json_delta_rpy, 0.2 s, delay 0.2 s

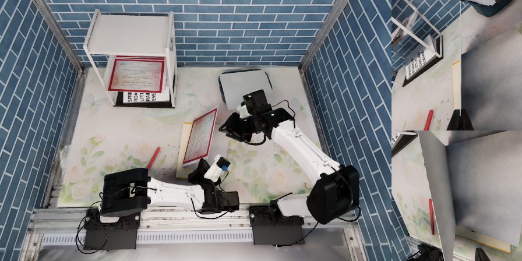R 280 -116 178, 22 56 -80, -27 -75 -60, 34. L 178 -29 133, 94 3 -34, -18 -79 -59, 2. Camera -123 17 963, 46 -3 -89, -2 -100 2

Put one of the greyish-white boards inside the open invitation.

{"right": {"position": {"x": 7.6, "y": -23.6, "z": -1.9}, "rotation": {"roll": 2.0, "pitch": -2.1, "yaw": -7.3}, "grip": 0.44}, "left": {"grip": 0.00}}
